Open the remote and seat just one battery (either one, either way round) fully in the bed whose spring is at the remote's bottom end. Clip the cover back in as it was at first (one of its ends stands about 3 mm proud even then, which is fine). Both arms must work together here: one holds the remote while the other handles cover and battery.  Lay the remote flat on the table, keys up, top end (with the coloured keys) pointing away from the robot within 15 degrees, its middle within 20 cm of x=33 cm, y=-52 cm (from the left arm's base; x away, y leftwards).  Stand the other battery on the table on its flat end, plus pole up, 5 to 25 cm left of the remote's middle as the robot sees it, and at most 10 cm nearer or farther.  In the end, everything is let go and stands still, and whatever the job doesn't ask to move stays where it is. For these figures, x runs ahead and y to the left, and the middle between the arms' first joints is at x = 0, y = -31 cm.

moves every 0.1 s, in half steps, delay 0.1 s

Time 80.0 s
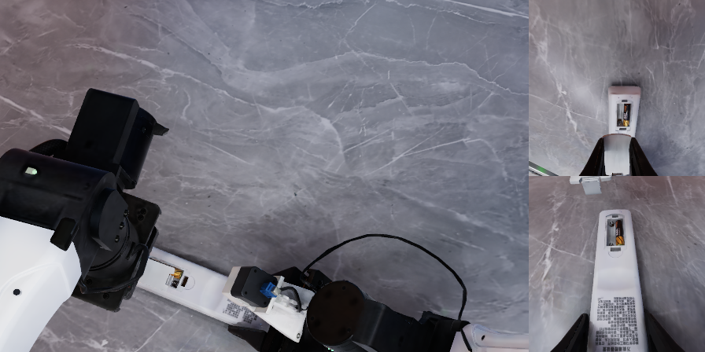C571 R493692276424559528538505592048 L466673286498600505533496594024

L496516518501496509500
L497516516502496507500
L499512516504498506500
L499508516505498504500
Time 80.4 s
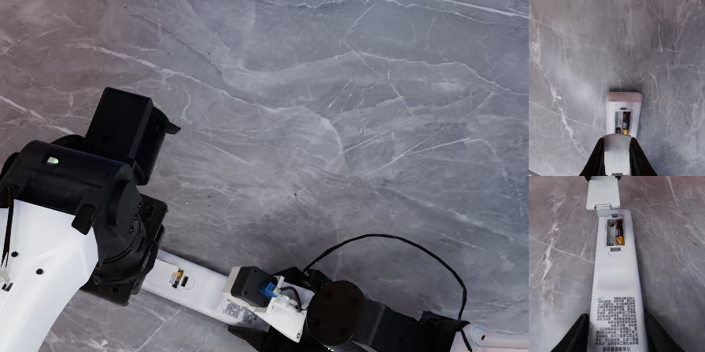C571 R493692276424559528538505592048 L466677286496600502533500594024

L497510514504498506500
L496514511503498505500
L497516509503498505500
L497516508
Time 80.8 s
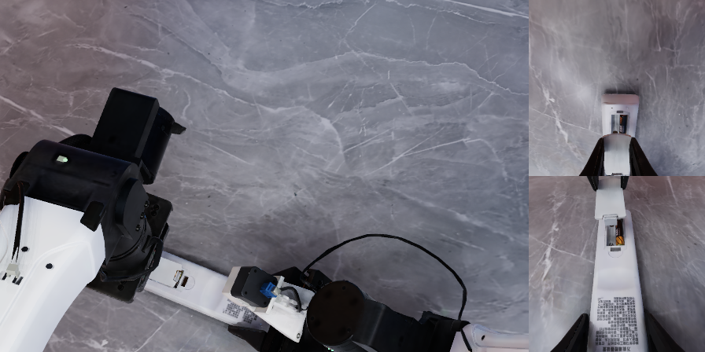C571 R493692276424559528538505592048 L467679287496600502533500594024

L496512505503498505500
L495508503501498504500
L492504504501498504500
L491502503503498505500
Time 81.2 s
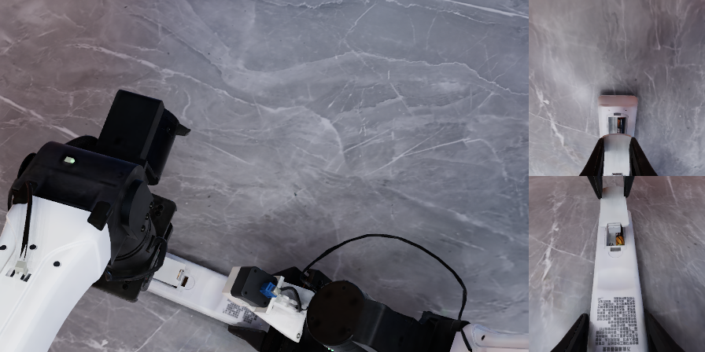C571 R493692276424559528538505592048 L467680287496600502534500594024

L492500504503498505500
L492500504503498505500
L493500502
L494500500
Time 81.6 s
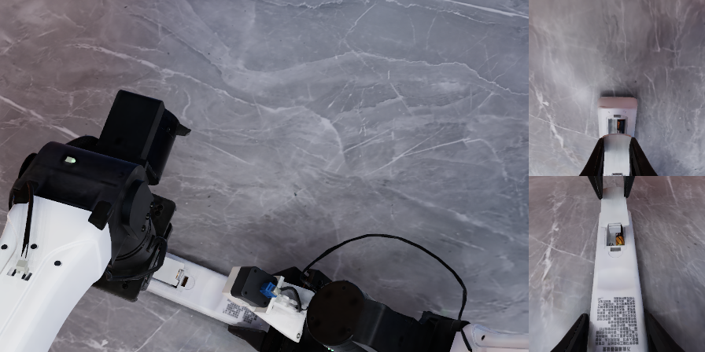C571 R493692276424559528538505592048 L467681287495600502534500594024

L496500501
hold
hold
hold
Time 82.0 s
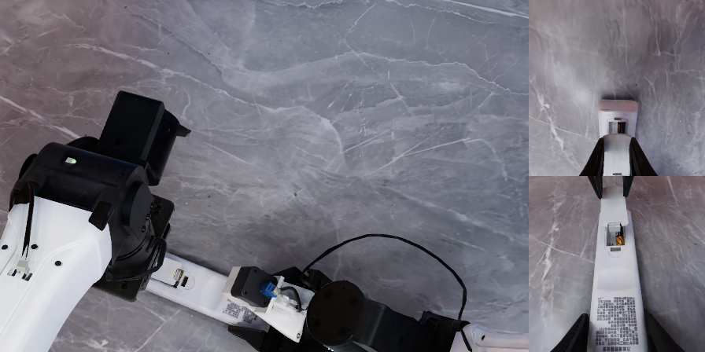C571 R493692276424559528538505592048 L466681288493600503533500594024

hold
L504504499
L507510498500502500500
L509516497
L514518496500506500500
L511514499
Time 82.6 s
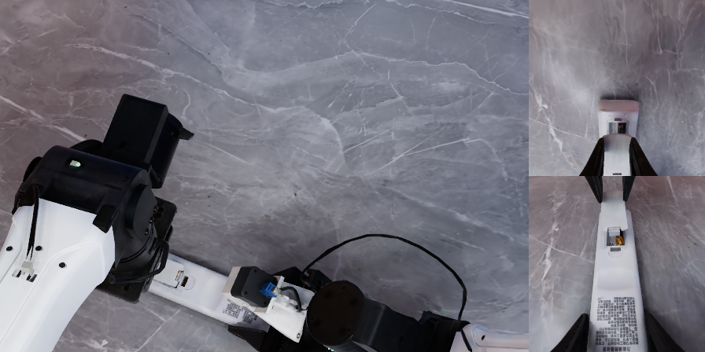C571 R493692276424559528538505592048 L467682287493600503534500594024

L508512501
L506512502
L503512499
L503510499
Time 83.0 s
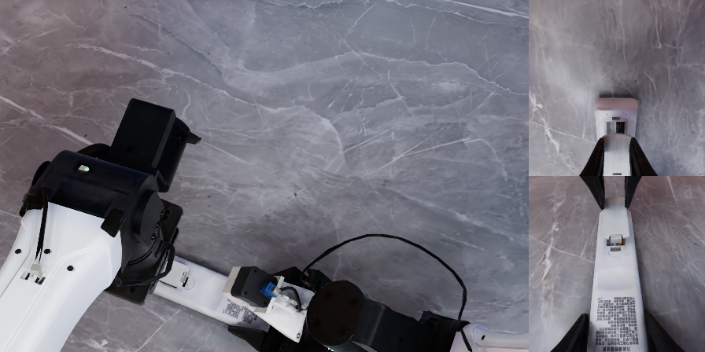C571 R493692276424559528538505592048 L468683287493600504534499594024

L503508499
L503506499
L503506499
L501504498
hold
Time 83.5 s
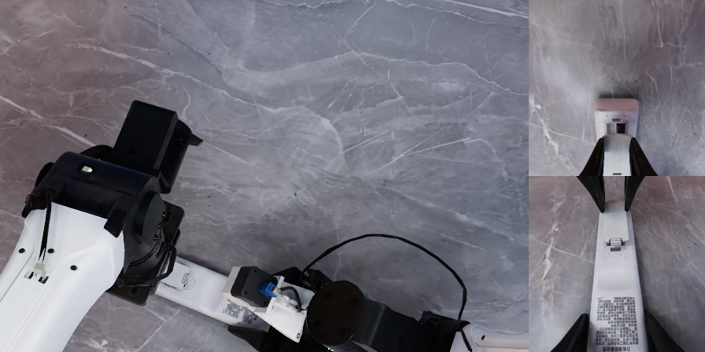C571 R493692276424559528538505592048 L468684287493600503535499594024

hold
L500504500
L500506500
L500510500
L500514500
